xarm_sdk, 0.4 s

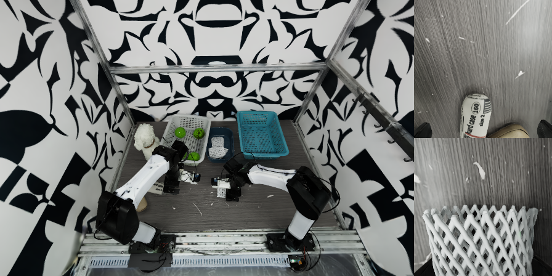R 229 -46 22, 1 29 -96, 100 -9 -2, 86. L 225 207 136, 0 0 -100, -100 9 0, 92. Camera -127 63 907, 63 0 -78, -1 -100 0
right.set_servo_cartesian([229.0, -45.7, 22.3, -178.9, -17.0, 84.3])
right.set_gripper_position(799)
left.set_servo_cartesian([225.4, 207.2, 136.3, -179.8, 0.3, -95.2])
left.set_gripper_position(850)

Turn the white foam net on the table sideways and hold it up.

right.set_servo_cartesian([230.5, -49.1, 49.8, -179.0, -17.6, 83.5])
right.set_gripper_position(814)
left.set_servo_cartesian([225.7, 206.0, 136.1, -179.7, -0.1, -95.0])
